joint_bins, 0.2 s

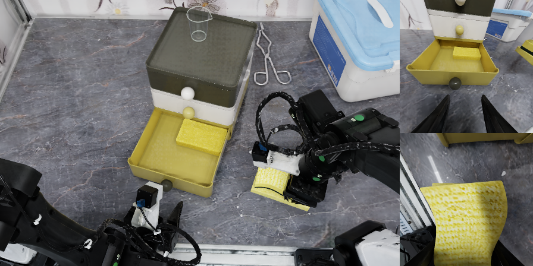R joints 27 62 40 -60 -8 -43, 147 -200 92, 5 19 -98, 95 -33 -1, 64. L joints -100 94 21 4 -68 -72, 112 63 56, 88 -32 -34, -31 -95 9, 54. Camera -146 -26 773, 52 3 -85, 4 -100 -1

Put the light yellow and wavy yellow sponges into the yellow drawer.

128 130 134 124 128 128 163 128 128 128 130 128 130 148
